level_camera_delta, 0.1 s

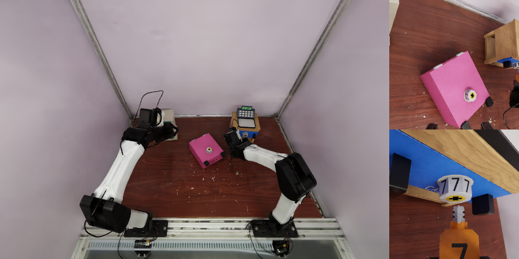R 290 758 533, 55 50 67, 72 -69 -8, 29. L -114 584 480, 46 65 61, 83 -55 -4, 35. Camera 873, -1 77 64, 100 2 0

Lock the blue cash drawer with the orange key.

R503505504498501499471 L500500500500500500501
